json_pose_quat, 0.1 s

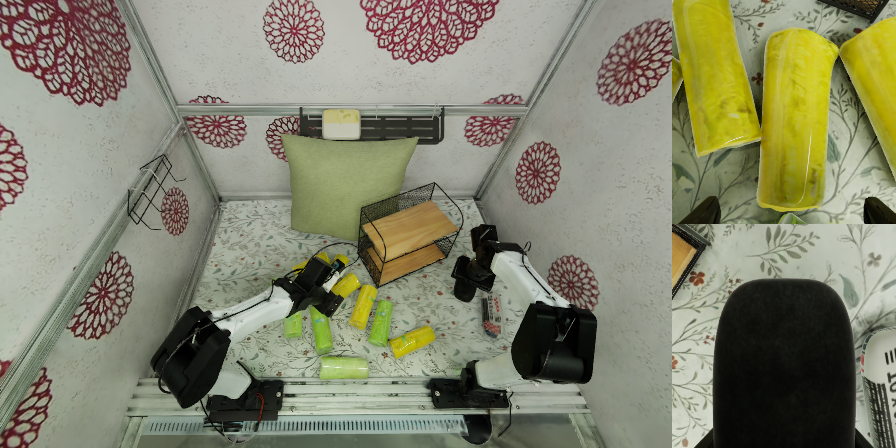R 299 -361 102, 22 -13 -97, -49 -87 1, 63. L 262 80 80, 38 -36 -85, -69 -73 0, 81. Camera -115 61 898, 63 -1 -78, -1 -100 0
{"right": {"position": [0.299, -0.361, 0.102], "rotation": [0.038, 0.960, -0.249, 0.123], "gripper": 0.063}, "left": {"position": [0.262, 0.080, 0.080], "rotation": [0.102, 0.895, -0.355, 0.252], "gripper": 0.081}}

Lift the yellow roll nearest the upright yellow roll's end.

{"right": {"position": [0.299, -0.342, 0.157], "rotation": [0.029, 0.969, -0.193, 0.151], "gripper": 0.021}, "left": {"position": [0.262, 0.077, 0.067], "rotation": [0.101, 0.893, -0.361, 0.250]}}
